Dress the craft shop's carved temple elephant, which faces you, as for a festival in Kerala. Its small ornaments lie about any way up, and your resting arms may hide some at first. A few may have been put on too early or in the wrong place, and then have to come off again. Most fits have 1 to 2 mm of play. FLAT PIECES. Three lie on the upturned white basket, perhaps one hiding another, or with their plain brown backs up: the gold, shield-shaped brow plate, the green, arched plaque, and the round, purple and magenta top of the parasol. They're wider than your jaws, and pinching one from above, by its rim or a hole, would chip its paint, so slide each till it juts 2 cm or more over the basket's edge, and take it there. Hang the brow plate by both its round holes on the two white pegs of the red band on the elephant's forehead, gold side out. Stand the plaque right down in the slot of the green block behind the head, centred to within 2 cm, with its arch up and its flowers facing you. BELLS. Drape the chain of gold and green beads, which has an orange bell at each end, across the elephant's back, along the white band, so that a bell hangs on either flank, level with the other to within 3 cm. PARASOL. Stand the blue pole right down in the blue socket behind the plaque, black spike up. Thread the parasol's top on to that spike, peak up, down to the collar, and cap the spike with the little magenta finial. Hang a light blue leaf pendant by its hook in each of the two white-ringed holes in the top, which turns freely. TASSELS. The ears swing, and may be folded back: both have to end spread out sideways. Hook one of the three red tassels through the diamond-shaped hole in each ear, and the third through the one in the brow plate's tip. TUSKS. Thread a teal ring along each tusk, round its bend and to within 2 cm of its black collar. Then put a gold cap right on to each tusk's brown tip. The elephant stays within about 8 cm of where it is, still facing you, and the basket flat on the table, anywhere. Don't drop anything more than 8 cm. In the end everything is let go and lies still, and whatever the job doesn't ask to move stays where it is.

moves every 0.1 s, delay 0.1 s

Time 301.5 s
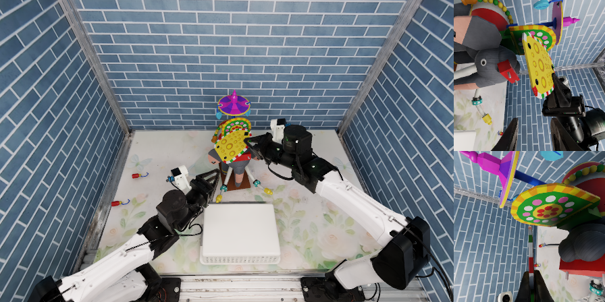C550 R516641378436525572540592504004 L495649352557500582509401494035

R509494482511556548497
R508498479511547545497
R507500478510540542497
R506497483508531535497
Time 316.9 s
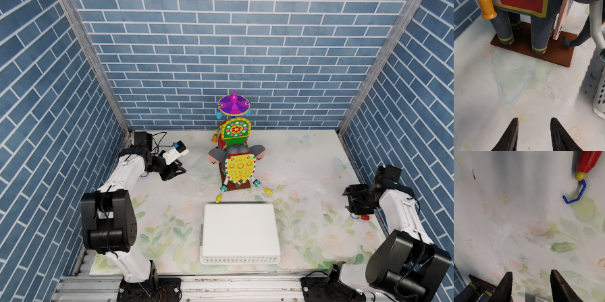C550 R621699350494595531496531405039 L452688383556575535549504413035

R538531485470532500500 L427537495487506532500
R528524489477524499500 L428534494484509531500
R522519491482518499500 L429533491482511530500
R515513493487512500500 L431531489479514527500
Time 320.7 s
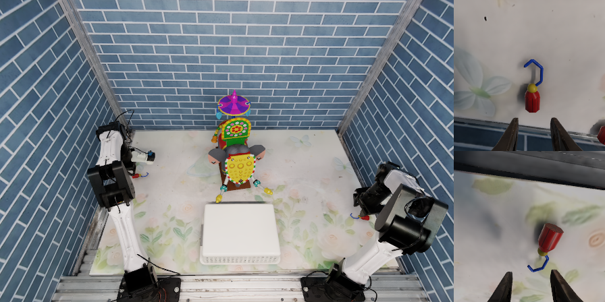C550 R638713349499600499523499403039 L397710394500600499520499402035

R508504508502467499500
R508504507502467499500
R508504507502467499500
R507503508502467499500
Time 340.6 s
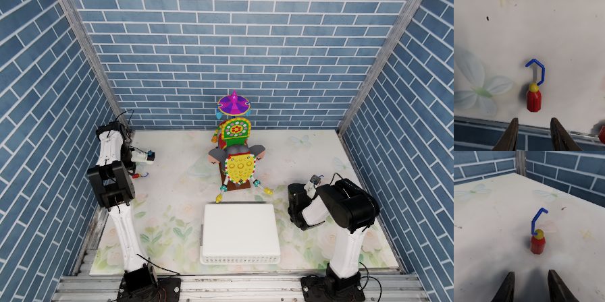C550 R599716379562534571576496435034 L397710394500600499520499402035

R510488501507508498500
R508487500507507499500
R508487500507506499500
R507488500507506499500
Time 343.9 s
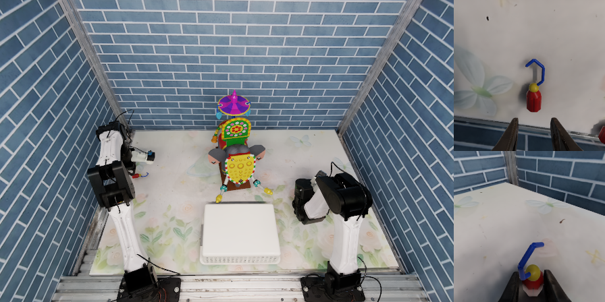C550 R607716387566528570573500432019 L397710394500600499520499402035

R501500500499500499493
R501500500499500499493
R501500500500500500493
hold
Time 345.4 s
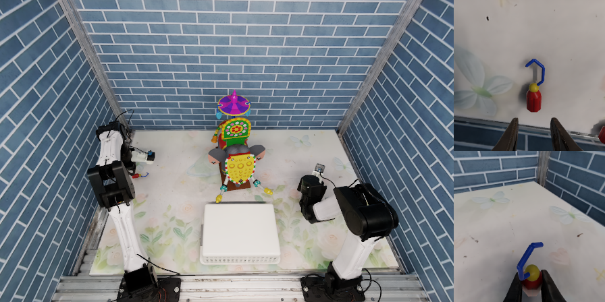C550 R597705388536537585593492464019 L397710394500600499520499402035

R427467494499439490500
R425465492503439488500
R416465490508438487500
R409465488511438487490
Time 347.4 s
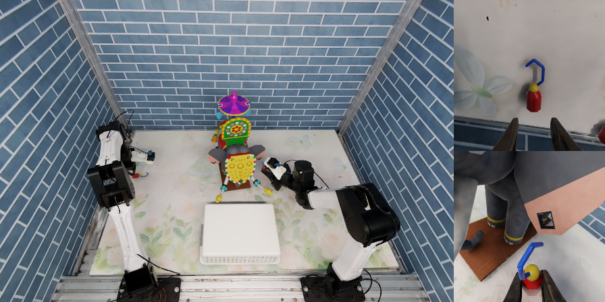C550 R540696390435535567561471574019 L397710394500600499520499402035

R497494500
R499496501
R500497501
R500497501
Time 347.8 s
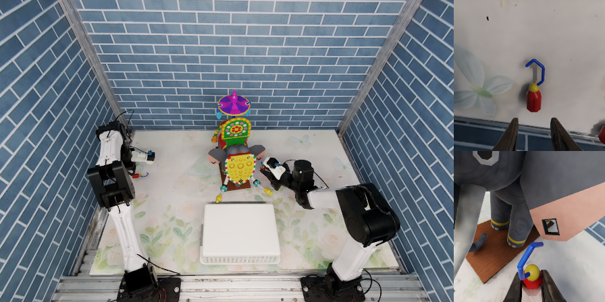C550 R539695390433533567560471575019 L397710394500600499520499402035

R500498501
R501498501
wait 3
R498499508502502500490
R495499516503504500490
R495503517502504499490
R497511514499503498490
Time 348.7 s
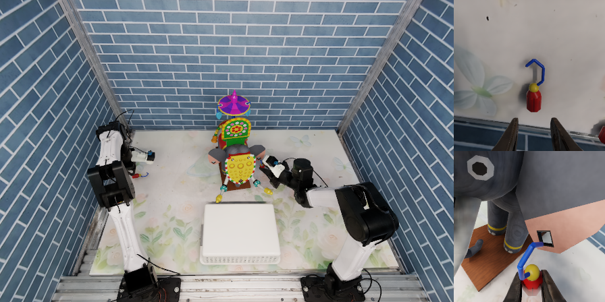C550 R538692393433530568560467573019 L397710394500600499520499402035

R504513511497503498490
R508511512497503499490
R505509507497501499490
R501510501496500499490
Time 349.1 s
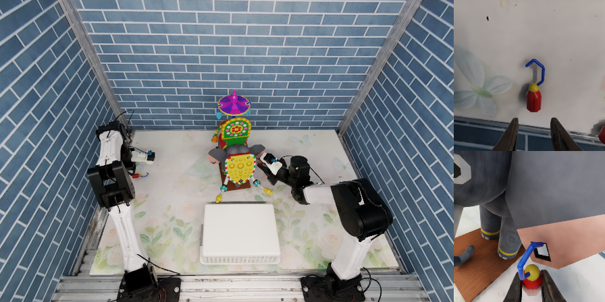C550 R537692396434530569561467572019 L397710394500600499520499402035

R500511498496499499490
R500512497496500499490
R501512498496500499490
R502512498496500499490
R503512499496500499490
R502512498496500499490
R501511498496500499490
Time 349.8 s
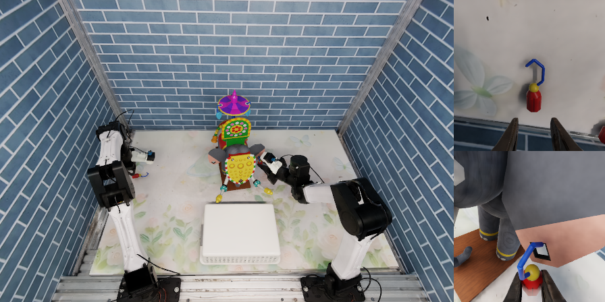C550 R537693396434530568560467573019 L397710394500600499520499402035

R501509498497500500490
R501505499
R501503499
hold
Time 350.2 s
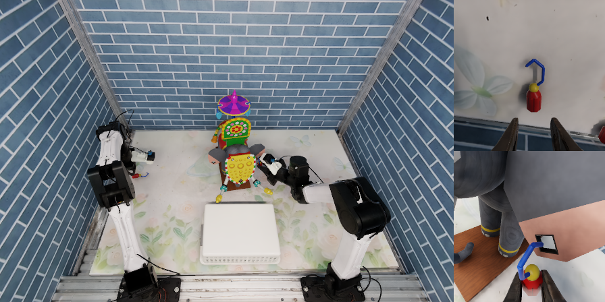C550 R537695396434532567560468574019 L397710394500600499520499402035

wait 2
R499501500500502501490
R496500500500503502490
R497501501500504502490
R499502501501505501490
R499503501501505501490
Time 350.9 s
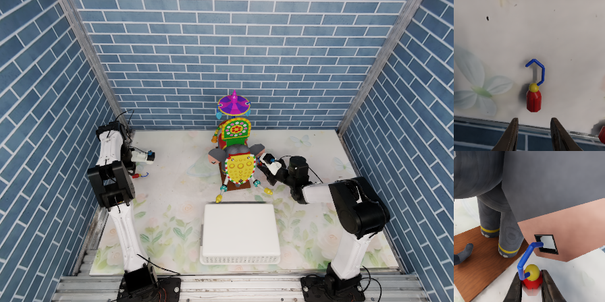C550 R537695396434532568561469573019 L397710394500600499520499402035

R500503502501505501504
R500502503502504501490
R500501502502504501493
R499498503502504501493
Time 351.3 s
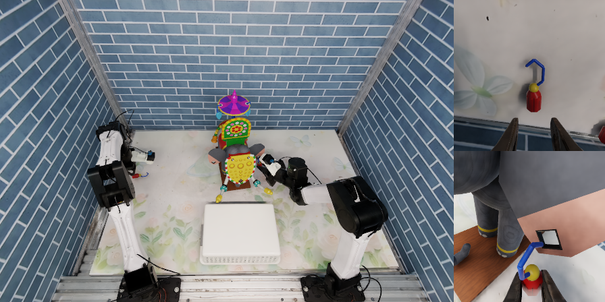C550 R537696397436531570563469571019 L397710394500600499520499402035

R498496505503503501493
R497493507503503501490
R498492507503502501490
R500491508504502501490
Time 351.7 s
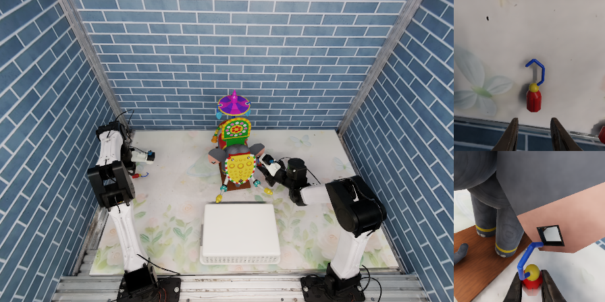C550 R537697397437531571564469570019 L397710394500600499520499402035

R502491510504502501490
R504491512504501501490
R503491512504501501490
R504491512504501501490
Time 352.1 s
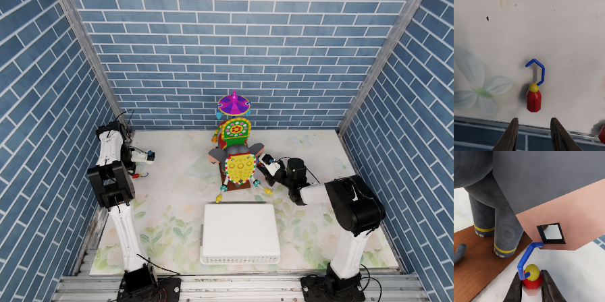C550 R537697398437531571564469570019 L397710394500600499520499402035

R502495509504500500490
R501498506503500500490
R500498504503500500490
R498494504503500500490
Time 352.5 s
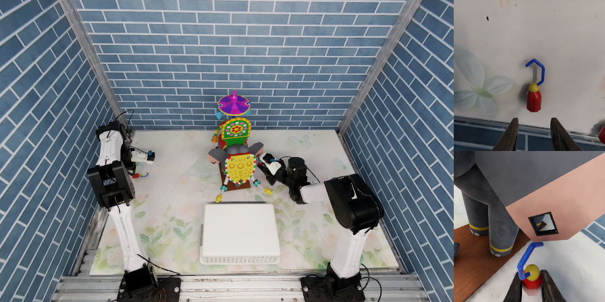C550 R538699399437532571564470570019 L397710394500600499520499402035

R497492504504500500490
R497492504504500500490
R497492504504500500490
R498492505504500500490
R498492505504500500490
R499492505504500500490
R499494503
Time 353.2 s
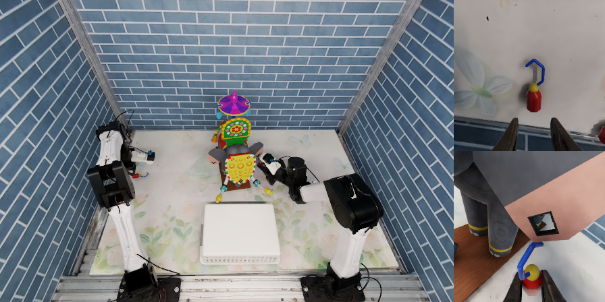C550 R538698400437531571564469570019 L397710394500600499520499402035

R500495502
R500497501
hold
hold
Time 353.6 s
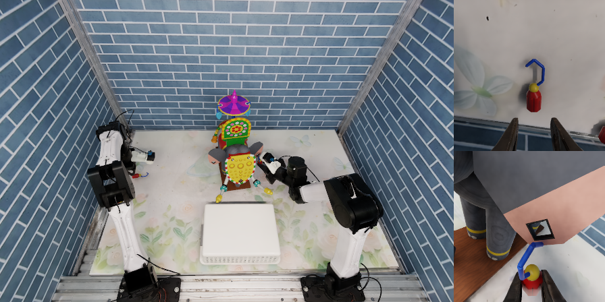C550 R538697400437529572564467569019 L397710394500600499520499402035

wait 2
R498498500502502501490
R497496499504503502490
R495494497506504503490
R494500496505504503490
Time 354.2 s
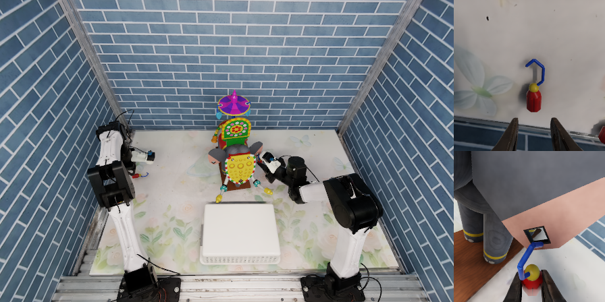C550 R537694401438525575566464566019 L397710394500600499520499402035

R495506496502503503490
R497508499
R497506501
R497503503
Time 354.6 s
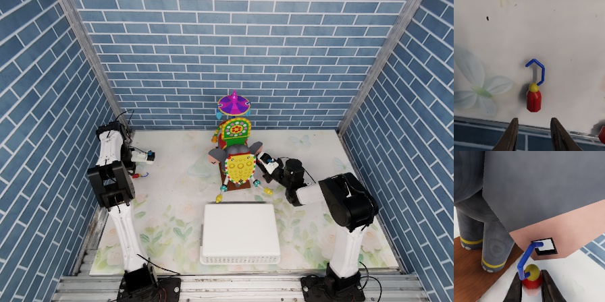C550 R535695401440521577567462564019 L397710394500600499520499402035

R496502503
R499502501499499501490
R503503498
R503503497
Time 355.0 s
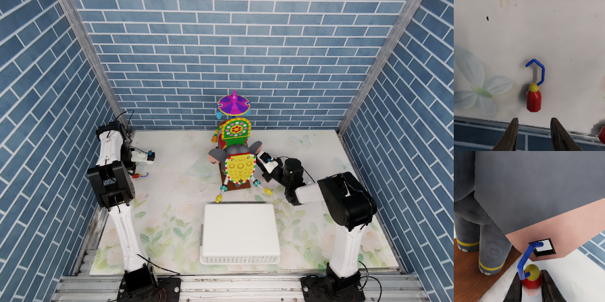C550 R535694402440521577568462563019 L397710394500600499520499402035

R501504496
R500503496499498500504
R500504496499498500490
R501504496499498500493
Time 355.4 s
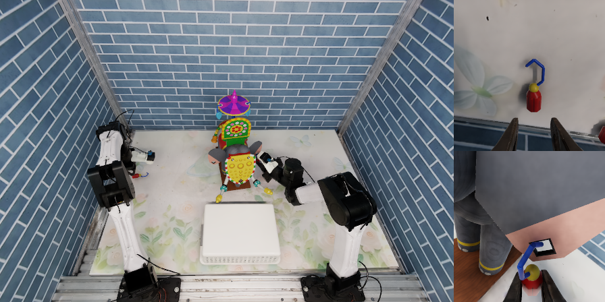C550 R535694402440521577568462563019 L397710394500600499520499402035

R501504496499498500493
R501504497499499500493
R501504497
R501504497
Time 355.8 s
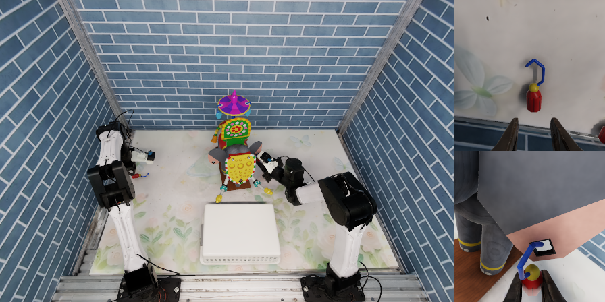C550 R535694402438520576567463564019 L397710394500600499520499402035

R501504498
R500502499
hold
hold
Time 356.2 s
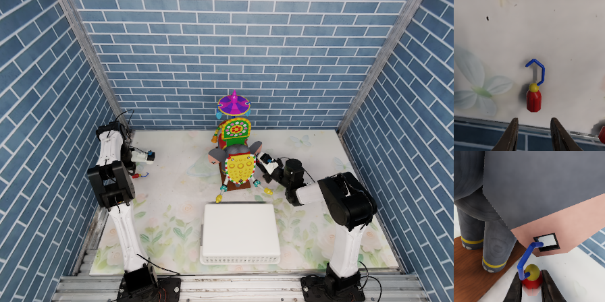C550 R535695401438521576567463565019 L397710394500600499520499402035

R502501502500499499490
R503501504500497498490
R503502504500497498490
R501501505499497499490
R498501505499497499490
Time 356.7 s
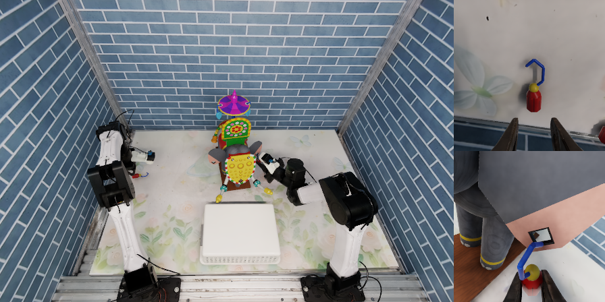C550 R537695402437521575565462565019 L397710394500600499520499402035

R497499506499497499490
R498499506
R499500507499498500490
R499501508
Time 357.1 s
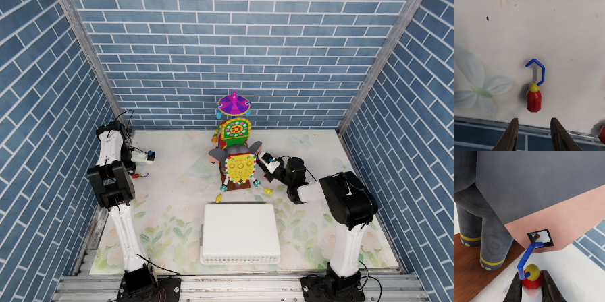C550 R536695402436521574564462567019 L397710394500600499520499402035

R499501509
R499500510
R501500510
R501501509500500500490
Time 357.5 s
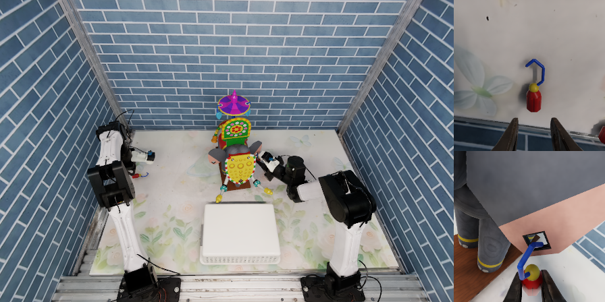C550 R536695404435521573563461567019 L397710394500600499520499402035

R501502508
R499504505
R497503503498501500490
R497501503
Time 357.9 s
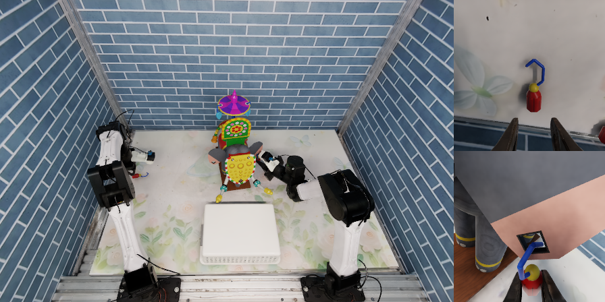C550 R536696405435521573563462568019 L397710394500600499520499402035

R498501503
R499501504
R499501504
R499501504
R499501504
R499501504
R499501503
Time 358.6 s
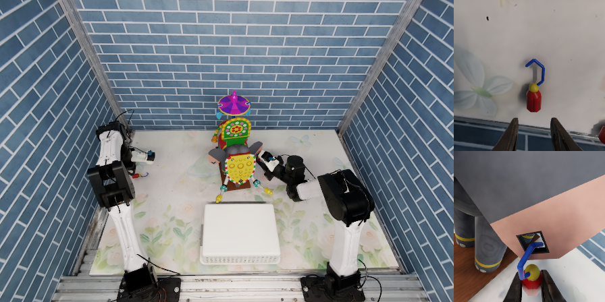C550 R536696405435521573563462568019 L397710394500600499520499402035

hold
hold
hold
hold
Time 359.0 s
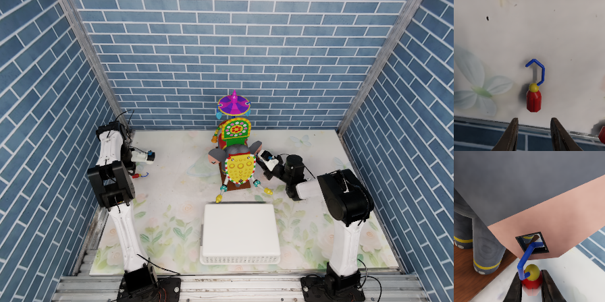C550 R536696405435522573563462568019 L397710394500600499520499402035

R500500501500499502490
R499500502500497503490
R501499499500498503490
R502499494
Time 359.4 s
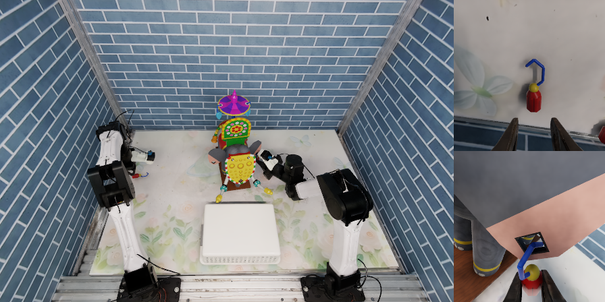C550 R535696406434521572564464568019 L397710394500600499520499402035

R504499490
R505499488501499500504
R505499486
R506498485500498500490
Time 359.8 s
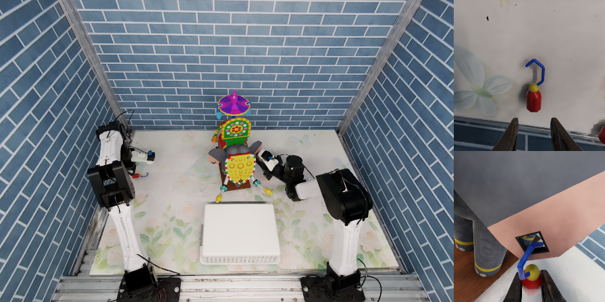C550 R535696405434520573564464568019 L397710394500600499520499402035

R506499484
R506500484
R503501489500498499490
R501502494500499498490
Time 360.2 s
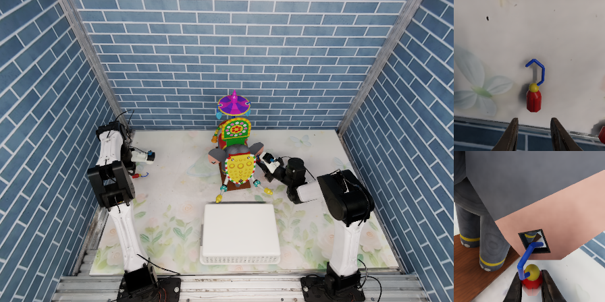C550 R536696403434520573564464568019 L397710394500600499520499402035

R500502495
R500502495
R501502496
R502502496
R502502496
R501502496
R501502496
R501502496
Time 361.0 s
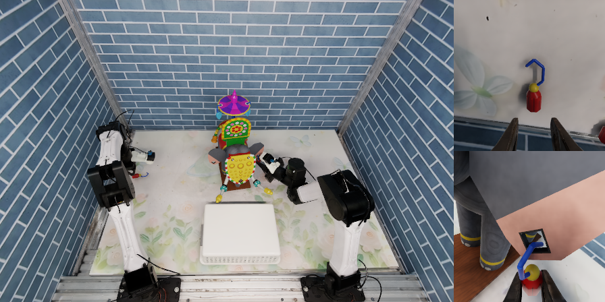C550 R536696403434520573564463568019 L397710394500600499520499402035

R500502496
R499502497
R499502498
R500502499
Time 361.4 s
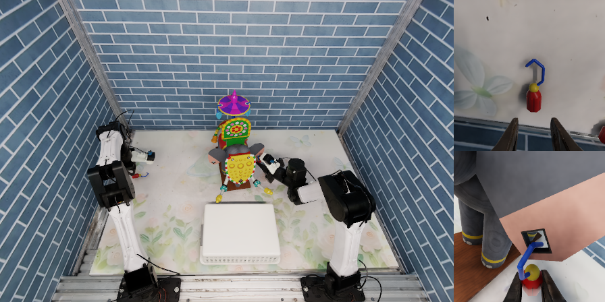C550 R537697402434520572563463568019 L397710394500600499520499402035

hold
hold
R499502499
R499502499
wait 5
R500501499499500500516 L498509504503499500500
R501501499499500500516 L497517508505499501500
R501500500500500500513 L499525505504499500500
R500489504504500501500 L499523505503499500500
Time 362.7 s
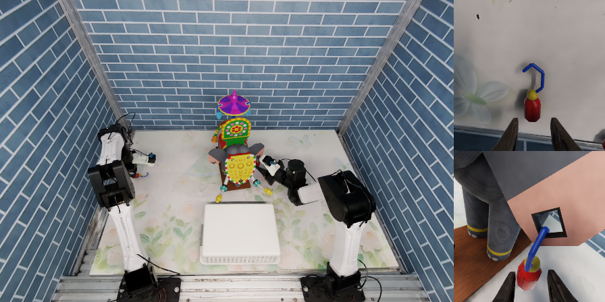C550 R537701400434526571562466571034 L397716393501600497520497402035

R506482497507499501500 L499517504503499500500
R512478489508499501500 L500515502501499500500
R518478484507499501500 L500507502
R518475485507500502500 L499498504502500500500
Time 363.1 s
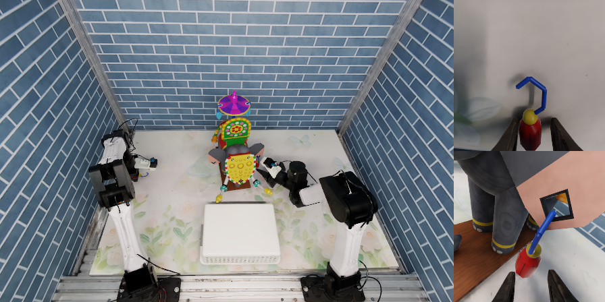C550 R540701396434527570562466571034 L398721393501600498520498402035

R514475491508500502500 L499498504
R510480494507500501500 L499498504
R505484499506500501500 L499498504
R502486502505501502500 L499498504
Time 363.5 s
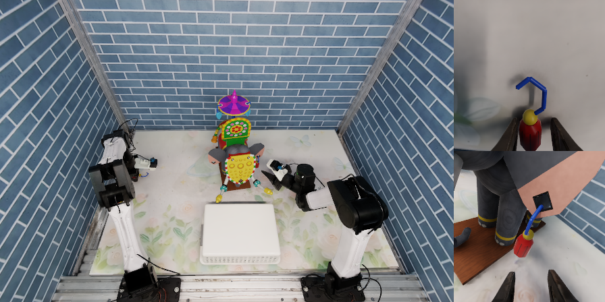C550 R543698393434525571562465570034 L398721393501600498520498402035

R500486503504501502500 L499498504
R500487503505501502500 L499498504
R500487503504501502500 L499498503
R501487503504501502500 L499498503
R501487503504501502500 L499498502
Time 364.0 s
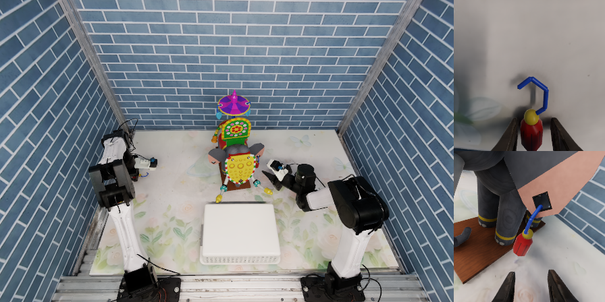C550 R543698393434525571562465570034 L397721393500600499520498402035

R501487503504501502500 L500498502
R500487503504501502500
R500489503504500501500
R500492502
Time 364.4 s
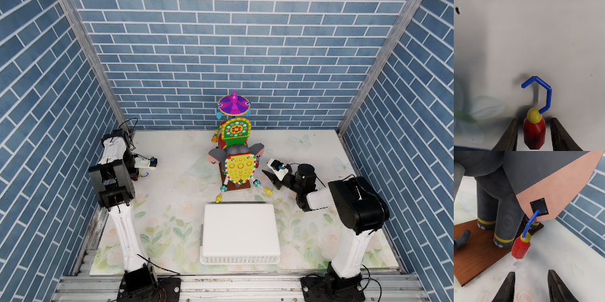C550 R543696394434522571562464569034 L397720394501600499520499402035

R501496502
R501498501
hold
L500500500500499500477
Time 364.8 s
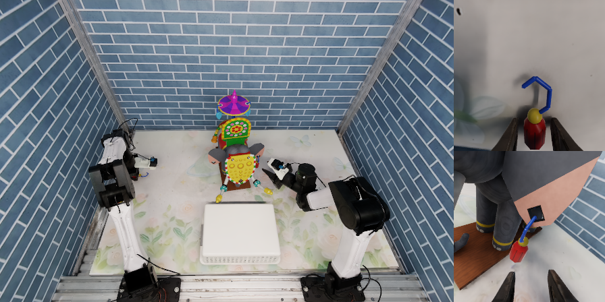C550 R543695394434521572562463569034 L397720394501600499520499402035

L500500500500499500477
L500500500500500500487
L500500499500500500494
L500500500500500500494
